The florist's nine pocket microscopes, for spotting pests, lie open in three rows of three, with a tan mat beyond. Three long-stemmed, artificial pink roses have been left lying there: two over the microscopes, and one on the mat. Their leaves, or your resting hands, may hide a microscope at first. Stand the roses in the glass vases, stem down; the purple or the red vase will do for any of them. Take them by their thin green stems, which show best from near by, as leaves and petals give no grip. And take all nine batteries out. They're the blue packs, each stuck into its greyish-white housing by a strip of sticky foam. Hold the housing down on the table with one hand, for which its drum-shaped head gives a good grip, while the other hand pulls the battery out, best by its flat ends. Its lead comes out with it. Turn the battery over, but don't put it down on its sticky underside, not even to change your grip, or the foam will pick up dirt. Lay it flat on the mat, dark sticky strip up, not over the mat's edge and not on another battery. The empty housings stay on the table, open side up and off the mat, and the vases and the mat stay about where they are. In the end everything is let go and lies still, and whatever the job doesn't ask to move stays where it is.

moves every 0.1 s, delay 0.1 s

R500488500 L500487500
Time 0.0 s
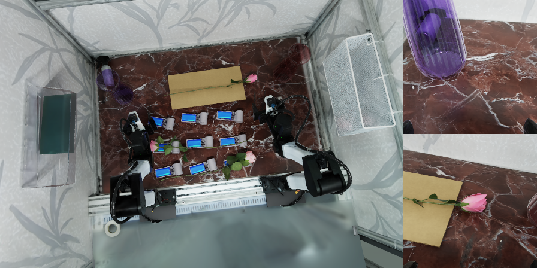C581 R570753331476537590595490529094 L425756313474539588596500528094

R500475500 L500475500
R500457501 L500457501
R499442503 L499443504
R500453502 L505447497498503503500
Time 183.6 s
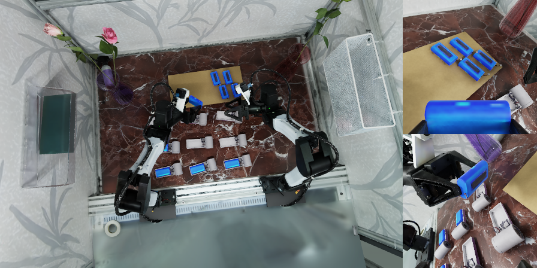C581 R524738318402521500516576563074 L492738324568542560574467441068

R502472520475505508500 L526452512531517484490
R499473517475505508500 L527452509531517483490
R497473516476506508500 L527452507531517483490
R495474514476506508500 L528452504531517483490
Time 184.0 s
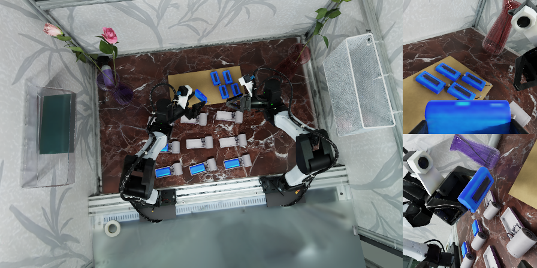C581 R525734323401516502515591539074 L497736329578523558562470428068

R494475513478507508500 L529450502531516483490
R495480511484505506500 L524447500527513486490
R495482510487506506500 L523445497527512488490
R494485507489505505500 L524447494526512489490
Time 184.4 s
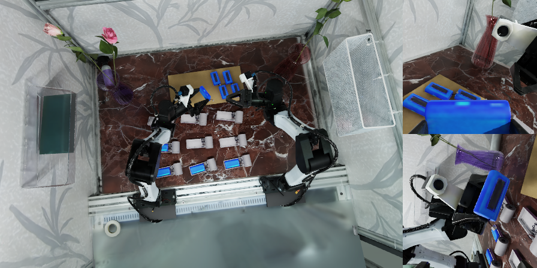C581 R524729326401511506512598517074 L502736332584506553553474419068

R493487506490505504500 L524453494524512490490
R493489504490504504500 L522462493520511491490
R494491503493503503500 L517464492517509492490
R494491502492504503500 L513464492515507494490
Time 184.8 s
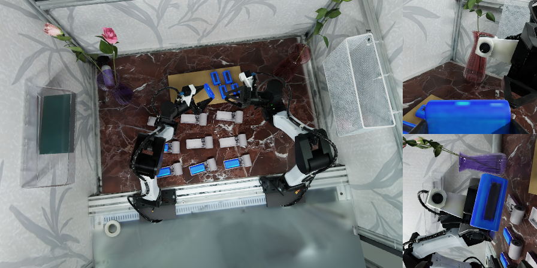C581 R523727327401509508509599505074 L506733333588494548546481413068

R493491501490505504500 L510464492513506495490
R491490500488505504500 L509466493512505496490
R493489501492504504500 L509468493511505497490
R496487502497503503500 L509470494510505497490
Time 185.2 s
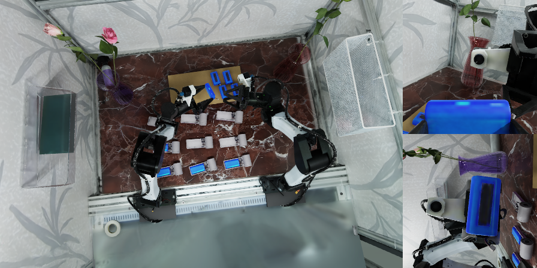C581 R521727327401508511507599492074 L507731333588490546544483412068

R498488502500503503500 L508474494509504498490
R499489501502502502500 L505480495507503498490
R498489500503501502500 L502487496504501499490
R498489499504501502500 L500490498
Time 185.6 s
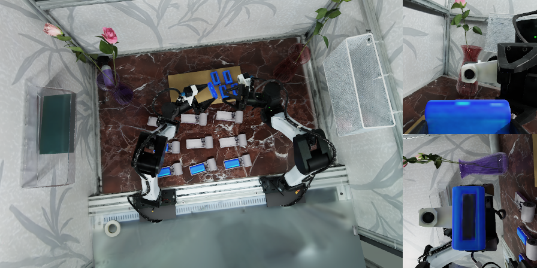C581 R520727327401508512506599487074 L509726331590485541540488409068

R499489499504500502500 L499492500
R499491499503500501500 L499493500
R500492500 L500495500
R500494500 L500498501
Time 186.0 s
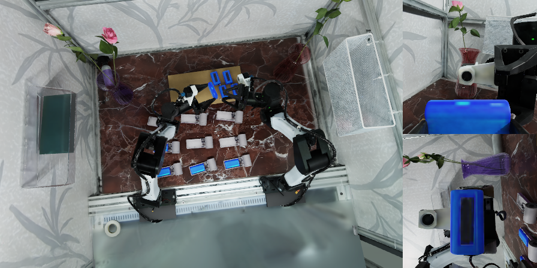C581 R520725327401507513505599489074 L509724331590484540539490409068

R500496500
L500502501
L500502501
L500502501
L499502501
L499502501
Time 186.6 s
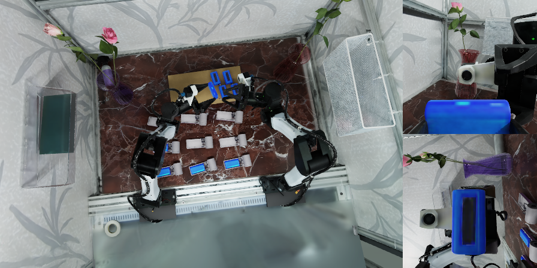C581 R520724327401506513505599490074 L509724331590484540539490409068

hold
hold
hold
hold
R492498506501500499491
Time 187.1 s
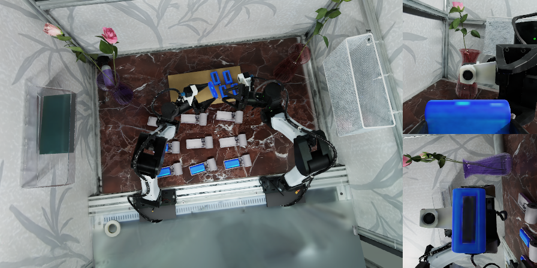C581 R520724327401506513505599490074 L509724331590484541540490409068

R486498510501500498491
R484499512501500497495
R485507510498500497494
R487517509496501497494
